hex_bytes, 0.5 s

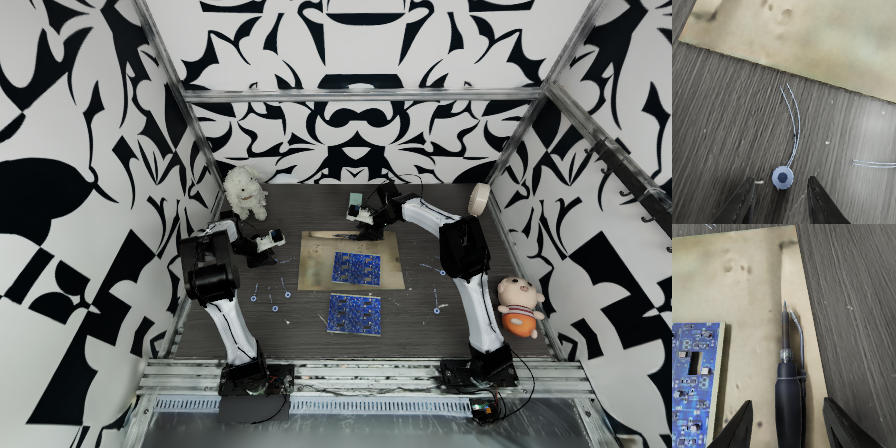R 85 851 598, -64 77 6, 10 0 100, 51. L -225 868 503, 54 82 17, 30 0 -95, 35. Camera 900, 0 80 60, 100 0 0

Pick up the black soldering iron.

80180180280080080071D7FC7FB8058028007FFA0A
